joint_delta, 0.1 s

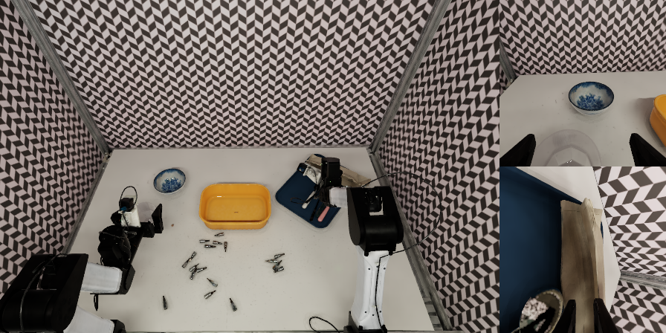R joints 1 126 73 19 14 -67, 567 -337 45, 80 -23 -55, 45 -37 81, 18. L joints 0 89 13 68 4 0, 373 293 130, 99 -7 -15, -7 -100 1, 93. Camera -101 -35 882, 65 -1 -76, -1 -100 -1

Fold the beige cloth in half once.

R510469471490506505504
